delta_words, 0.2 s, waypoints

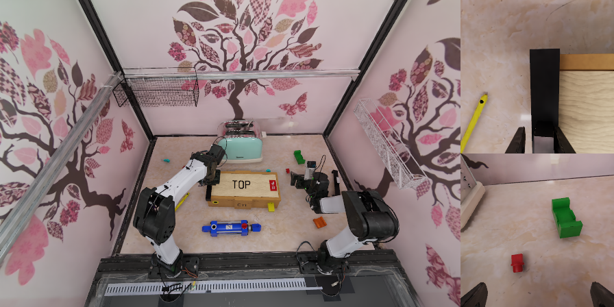R 358 814 531, -6 41 91, 100 8 3, 92. L -109 762 459, -10 95 28, 99 11 -3, 24. Camera 888, -1 77 64, 100 1 0

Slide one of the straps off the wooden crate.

R right 0 L right 3 near 3 tipnear 1 tipright 5 close 1
